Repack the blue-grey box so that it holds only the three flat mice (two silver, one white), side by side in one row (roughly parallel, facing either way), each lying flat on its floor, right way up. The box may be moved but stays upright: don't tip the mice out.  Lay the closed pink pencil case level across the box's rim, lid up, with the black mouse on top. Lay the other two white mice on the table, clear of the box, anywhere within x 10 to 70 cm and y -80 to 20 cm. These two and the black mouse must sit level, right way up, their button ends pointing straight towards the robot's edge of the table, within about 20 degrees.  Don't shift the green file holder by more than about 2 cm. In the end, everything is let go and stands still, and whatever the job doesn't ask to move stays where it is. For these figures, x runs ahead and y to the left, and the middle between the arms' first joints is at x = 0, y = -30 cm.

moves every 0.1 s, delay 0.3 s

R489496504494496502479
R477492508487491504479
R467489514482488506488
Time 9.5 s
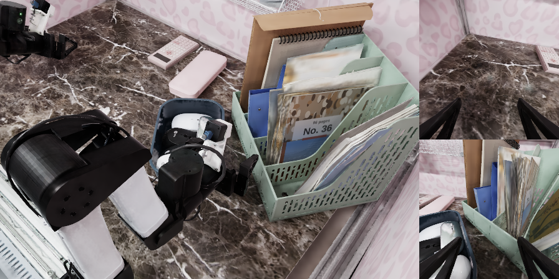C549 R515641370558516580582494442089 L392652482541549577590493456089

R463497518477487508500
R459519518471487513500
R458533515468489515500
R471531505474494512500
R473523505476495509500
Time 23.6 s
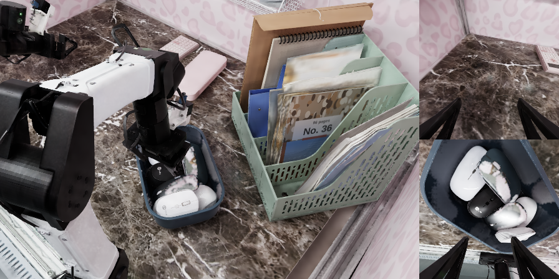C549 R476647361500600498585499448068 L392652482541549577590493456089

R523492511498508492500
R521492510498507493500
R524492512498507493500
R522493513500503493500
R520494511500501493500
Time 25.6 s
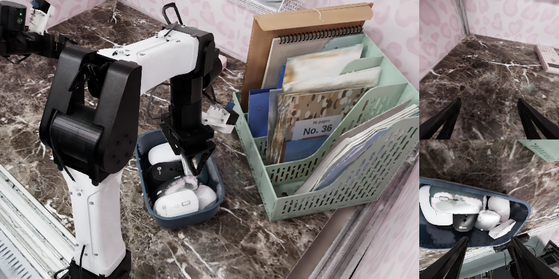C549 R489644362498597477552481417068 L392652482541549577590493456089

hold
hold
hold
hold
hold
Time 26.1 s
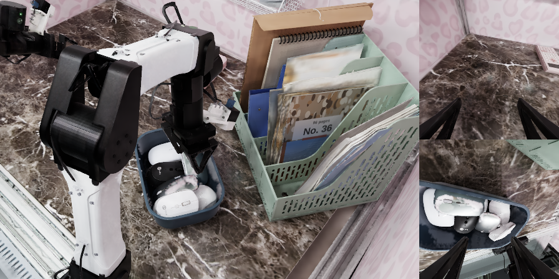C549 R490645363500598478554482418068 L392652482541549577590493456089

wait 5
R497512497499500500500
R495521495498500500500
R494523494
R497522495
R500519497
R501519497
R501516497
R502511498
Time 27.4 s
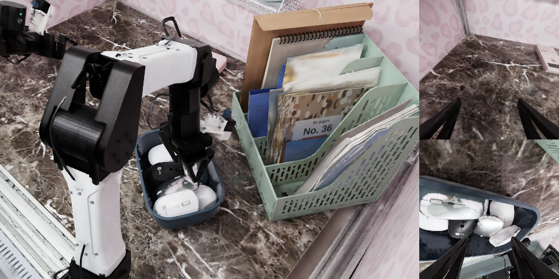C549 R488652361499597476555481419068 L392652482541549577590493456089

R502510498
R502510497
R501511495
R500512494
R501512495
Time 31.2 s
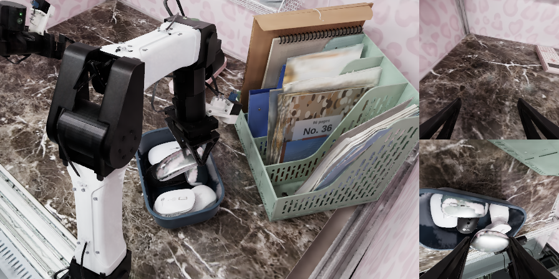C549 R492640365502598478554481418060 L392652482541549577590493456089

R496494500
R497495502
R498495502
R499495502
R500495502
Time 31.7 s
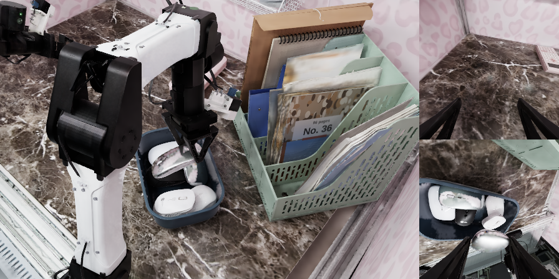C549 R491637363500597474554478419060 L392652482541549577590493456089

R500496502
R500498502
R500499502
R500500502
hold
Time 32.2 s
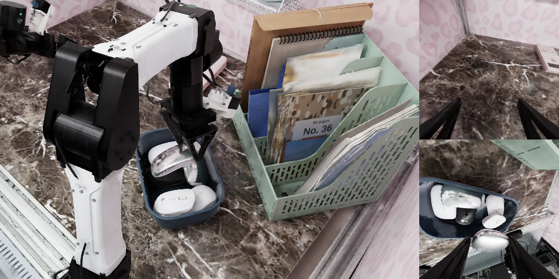C549 R490636363500597475554479419060 L392652482541549577590493456089

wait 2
R494499506501492501490
R488499510501484502490
R482498514502477502490
R480499514502473503490
R481500514502472503490
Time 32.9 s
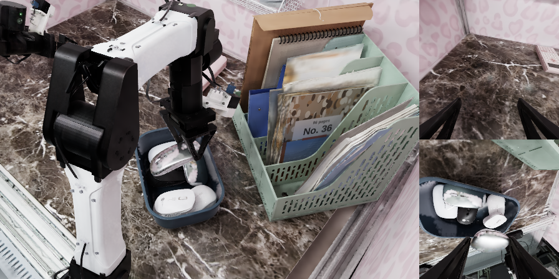C549 R490635364500597476556480420060 L392652482541549577590493456089

R483499514502472503490
R482500515501471503490
R482500516501471503490
R482502516500470503490
R483505516498470503490
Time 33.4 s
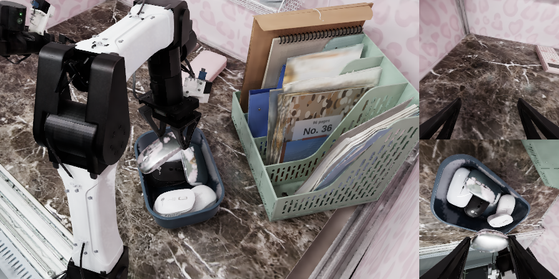C549 R481635369504598479579484441060 L392652482541549577590493456089

R483507515497470502490
R483510516496470502490
R483512515495470502490
R484512515495471501490
R484512515496471500490
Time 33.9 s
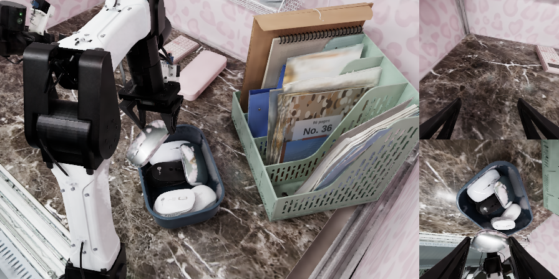C549 R473633375507598483595488471060 L392652482541549577590493456089

R484511515496470500490
R484511516496470499490
R485511517496470499490
R484512517496470499490
R484512517496470498490
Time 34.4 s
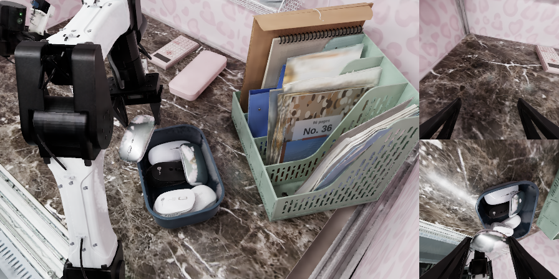C549 R465634380510598485599490506060 L392652482541549577590493456089

R484512517496470498490
R484511517496470497490
R484511517496470497490
R484512518495470497490
R484512518495470496490
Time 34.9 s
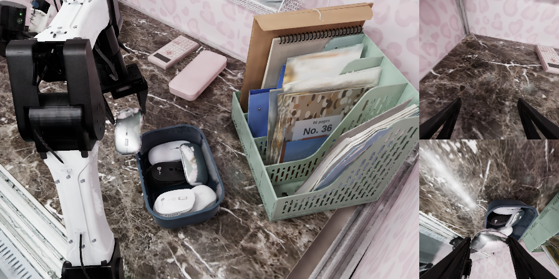C549 R456634386516598489590491543060 L392652482541549577590493456089

R484513517495470495490
R484513515495469494490
R484513516495469494490
R484515517495470494490
R484518518495470494490
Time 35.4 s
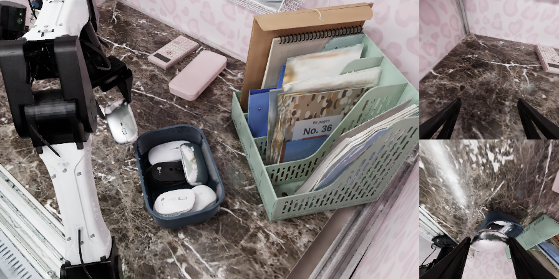C549 R448635392521598494569489572060 L392652482541549577590493456089

R484523518493471493490
R484527518491471493490
R484531518490471492490
R484533516489471492490
R484532515488472492490
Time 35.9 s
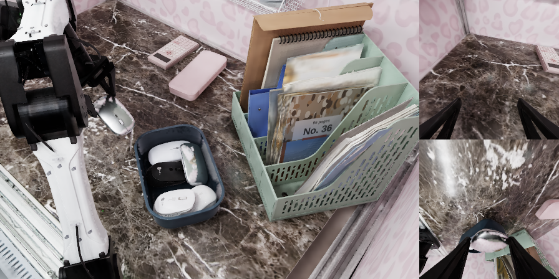C549 R441637397526596499543490590060 L392652482541549577590493456089

R484530516488472492490
R485527514489471491490
R486524511489471490490
R487521509490470490490
R486519510491470491490
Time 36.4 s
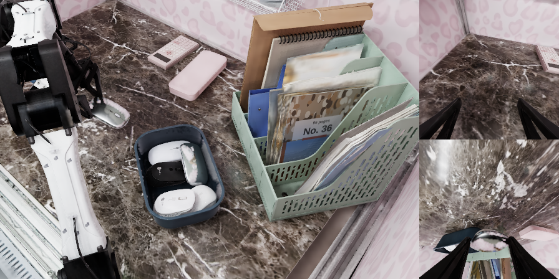C549 R432645404532595500511496599060 L392652482541549577590493456089

R489520509491470490490
R490521510491470490490
R494529509492478491490
R497534507492486493490
R499536506493492494490
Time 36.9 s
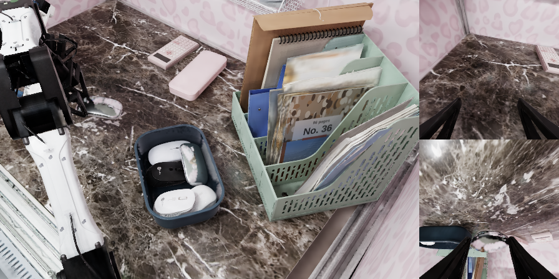C549 R425648408538592506477502597060 L392652482541549577590493456089

R500534504494495495490
R501529503495496495490
R501525502496496496490
R502524501497497496490
R502525500497497496490
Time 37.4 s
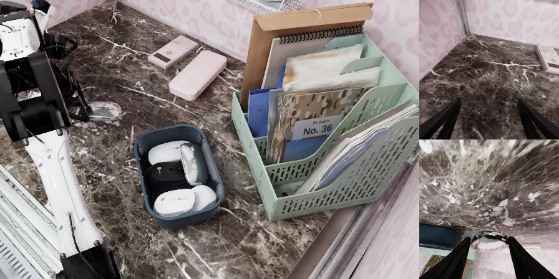C549 R423656411540591506465509593060 L392652482541549577590493456089

R503527498496497496490
R504527497496497495490
R503524498496497496490
R503520498496497496490
R503518498496497496490
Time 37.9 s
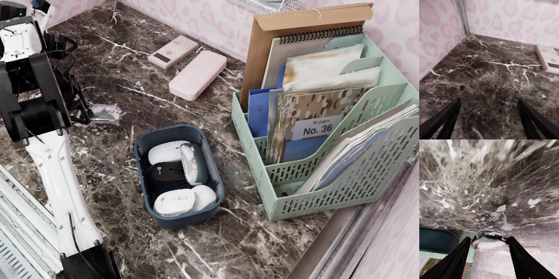C549 R422659411540591507464508593060 L392652482541549577590493456089

R504518496496498495490
R504518496496498495490
R504518496495498495490
R504517496495498496490
R503512496496498497490
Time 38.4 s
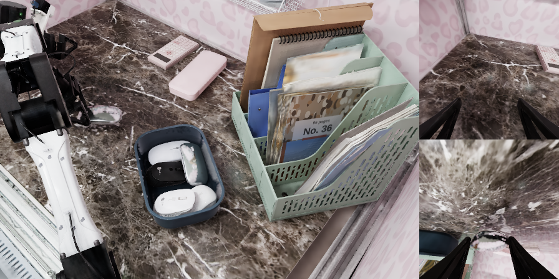C549 R422660412540591508464508593060 L392652482541549577590493456089

R502503498
R500498499
R500497500
R500498500
R500498500
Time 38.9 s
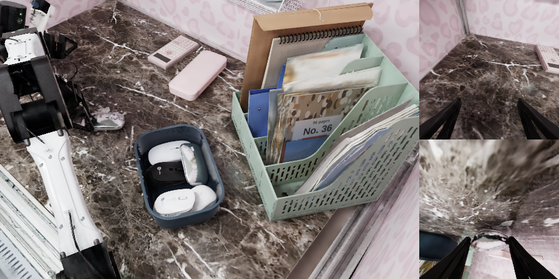C549 R423665411543590504463514592060 L392652482541549577590493456089

R500498500
R500495500501500500514
R500492500501500500511
R502474499504501502508
R503455497507502504500
R513455486505504505500
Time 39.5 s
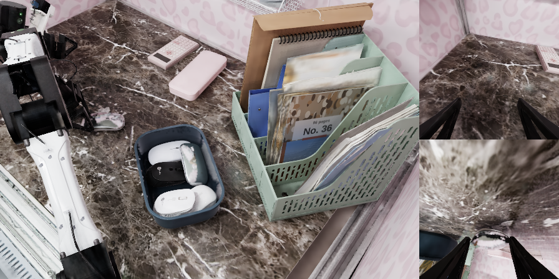C549 R423665411544590505462514592066 L392652482541549577590493456089

R522460476501507506500
R529475469497509507500
R522489479497509507500
R522493478497509508500
R519491477498509509500
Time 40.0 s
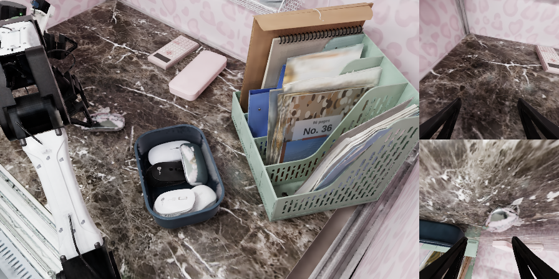C549 R427654405543590505464512592071 L392652482541549577590493456089

R523487470498509509500
R516485480501508509500
R517484481502508509500
R518486479501508509500
R522485472500508510500
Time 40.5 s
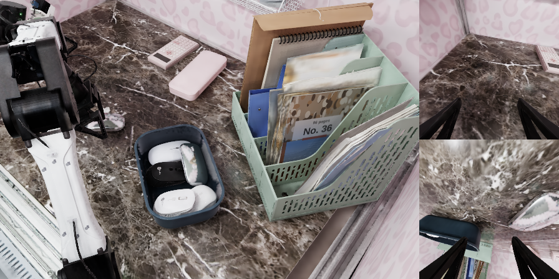C549 R439653394539592493473519594071 L392652482541549577590493456089

R517486479501507509500
R517486479502507509500
R518489477501507509500
R522490470500508510500
R518491478501506509500
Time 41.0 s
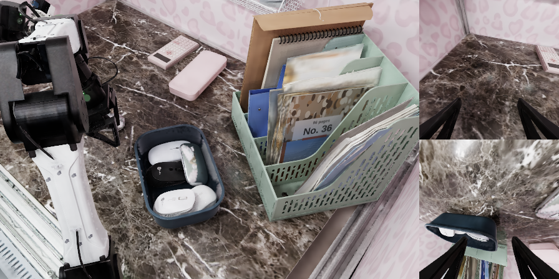C549 R450647384533594489482518597071 L392652482541549577590493456089

R517492478502506509500
R517495476501506509500
R521496470500507510500
R517495478501506508500
R517497479502506509500
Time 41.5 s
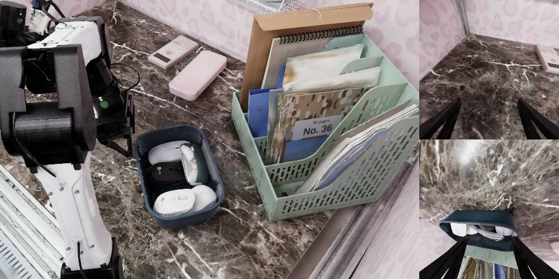C549 R459645374526595484488519597071 L392652482541549577590493456089

R518501477502506509500
R520503472501506510500
R517501478502505508500
R512501484503504508500
R509502487503503507500
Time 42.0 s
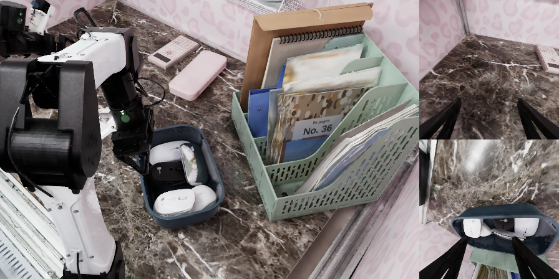C549 R469645362518596480496521598071 L392652482541549577590493456089

R508503488503503507500
R508502489503503506500
R505501492504502506500
R503501494504502505500
R502500495504502505500
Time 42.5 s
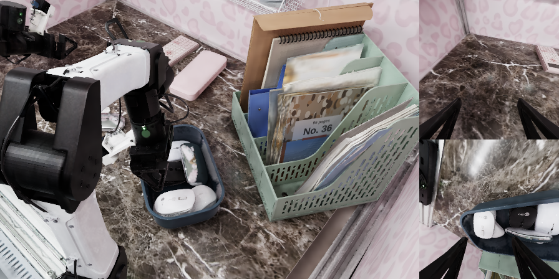C549 R477646354512597478502522597071 L392652482541549577590493456089

R502500496503502504500
R502500496503502504500
R502501496503502504500
R500500497503502504500
R498499499503502504500
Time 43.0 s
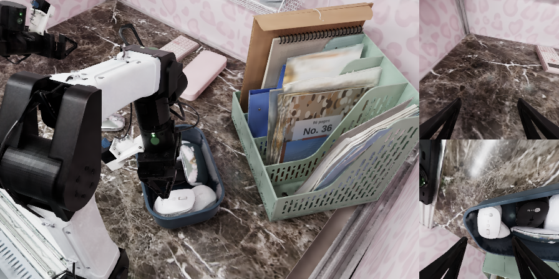C549 R480647351509597478503522597071 L392652482541549577590493456089

R497499501504501503500
R496499501504502503500
R496499501503502503500
R496499501503502503500
R497499501503502503500
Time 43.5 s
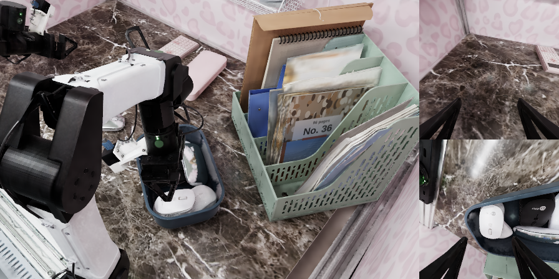C549 R481647350508597477503523597071 L392652482541549577590493456089

R498499501
hold
hold
hold
hold
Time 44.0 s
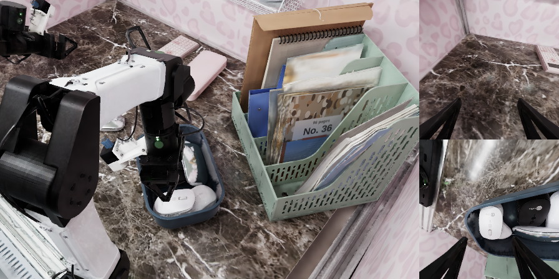C549 R480646350505598480505520598071 L392652482541549577590493456089

hold
R501512501498500500500
R501522501497500500500
R501523501496500500500
R502524501497500500500
R502520501
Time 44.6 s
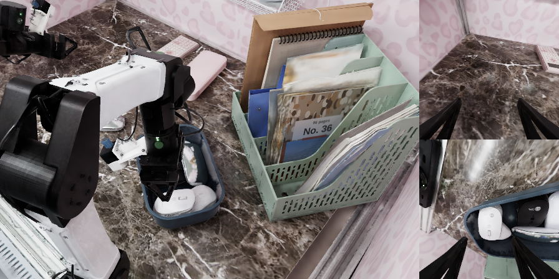C549 R480648350504598480505519598071 L392652482541549577590493456089

R502519499
R503517499
R503513501
R503511501
R503511499
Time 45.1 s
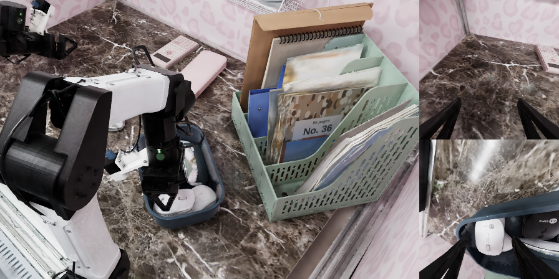C549 R480655349504598478504522598071 L392652482541549577590493456089

R502512498
R502513497
R502512498
R502509498
R503506499
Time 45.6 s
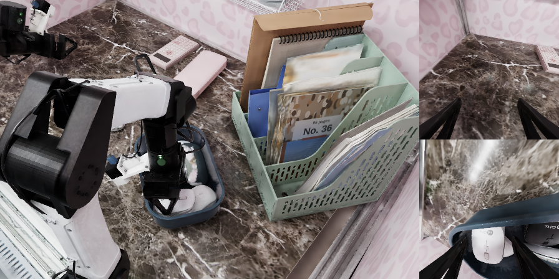C549 R480659349504598479505521598071 L392652482541549577590493456089

R503504499
R502504499
R502504498
R501504498
R501503498
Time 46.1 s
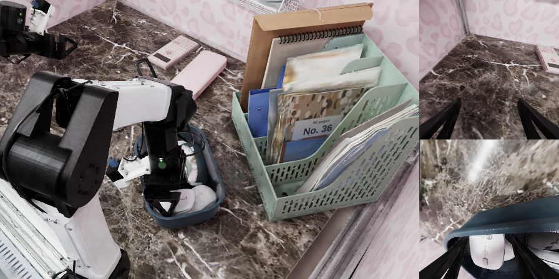C549 R480660349504598480505520598071 L392652482541549577590493456089

R501501499
hold
hold
R501500500499500499476
R501500500500500499476
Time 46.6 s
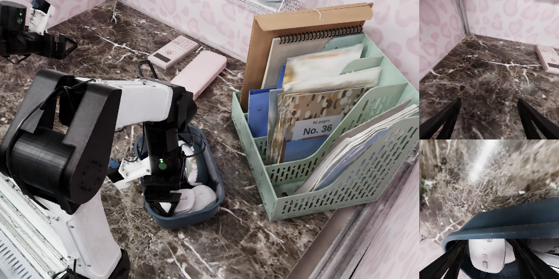C549 R480661349503597478504522597071 L392652482541549577590493456089

R500500500500500500487
R500500500500500500488
R500500500500500500488
R500500500500500500488
hold
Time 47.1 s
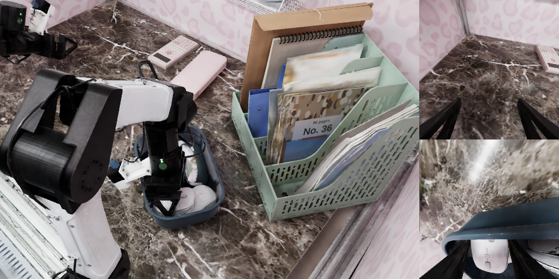C549 R480661349504597478504522597059 L392652482541549577590493456089

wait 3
R501486502
R502473503
R502450502
R500432499
R500438490500507502490
R499452481499513504490
R499475474497521507490
R498487476498525508490
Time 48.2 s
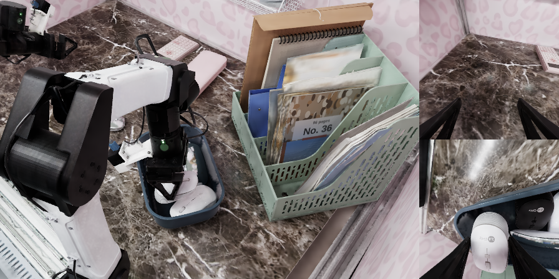C549 R482648352505598480505519598059 L392652482541549577590493456089

R499491482502527507490
R499492485505527507490
R499494486506528507490
R498495486506528507490
R497496487506528507490
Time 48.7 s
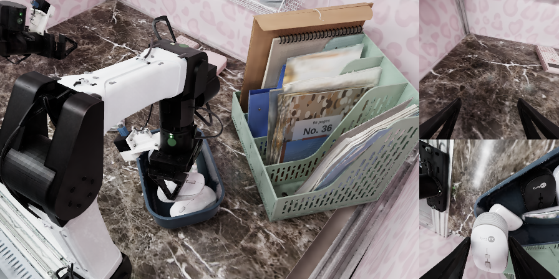C549 R486641345495598478529522593059 L392652482541549577590493456089

R498496489506528506490
R498496490507528506490
R499496491508528505490
R500497492509528505490
R502497493510528504490
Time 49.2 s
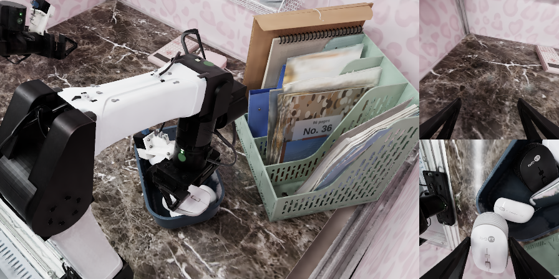C549 R489641338483598487561521577059 L392652482541549577590493456089

R503497495510528503490
R503497496510528502490
R504496497511528501490
R505496497511528501490
R506497497511528500490
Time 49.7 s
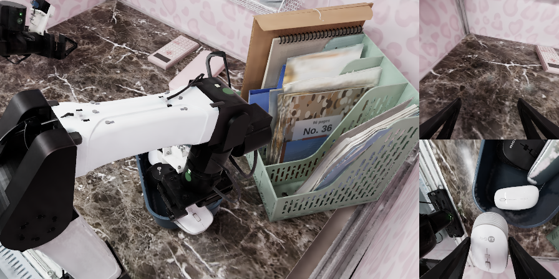C549 R491642332477597499581520554059 L392652482541549577590493456089

R506497497511527500490
R507497498511527499490
R508497498511528498490
R509498498511528497490
R510499498511528497490
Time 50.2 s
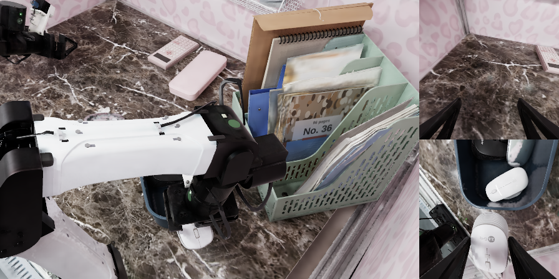C549 R494642326479596515596518521059 L392652482541549577590493456089

R511501498511528496490
R512502498511528496490
R513505498511528495490
R515506498511528494490
R517509498511527493490
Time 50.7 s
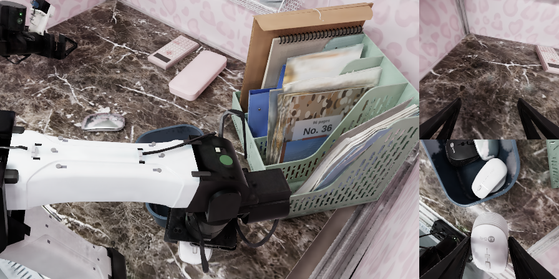C549 R496644321487596527598516490059 L392652482541549577590493456089

R518511498511527492490
R519513499510527491490
R520514500510528490490
R520515502508520491490
R520515504507512492490
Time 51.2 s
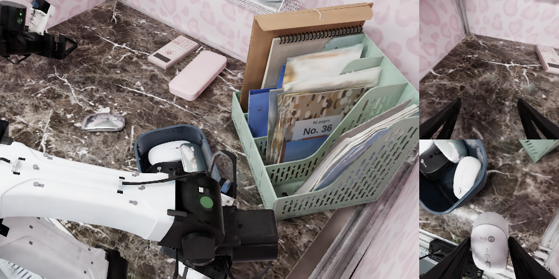C549 R497651316500594534589515458059 L392652482541549577590493456089

R519513505506506492490
R517511505506503493490
R515508505506502493490
R514503506505501493490
R513501507505501493490
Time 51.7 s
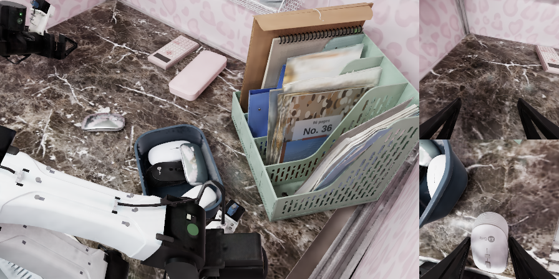C549 R499660315509593536580514442059 L392652482541549577590493456089

R512501507505501494490
R510503507505501495490
R509504507505500495490
R509504507505500495490
R510501507505500495490
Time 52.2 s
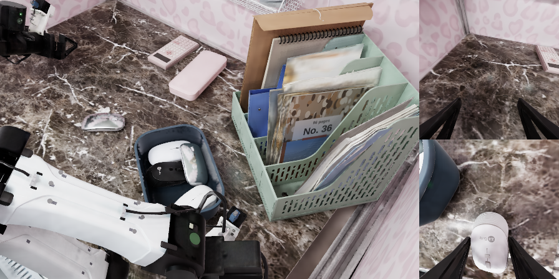C549 R500664314511593536580513441059 L392652482541549577590493456089

R509500506504500496490
R507499504503500496490
R506499503502500497490
R505499503502501497490
R505499503502501497490
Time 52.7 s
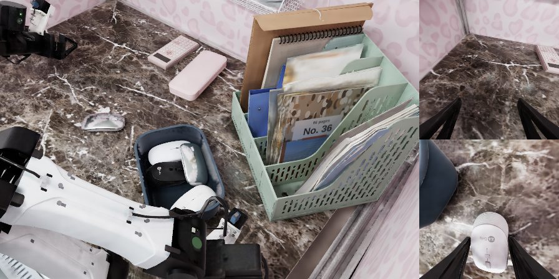C549 R501666315512592538580514441059 L392652482541549577590493456089

R505499503502501497490
R504499502502500497490
R503499502
R502499501
hold
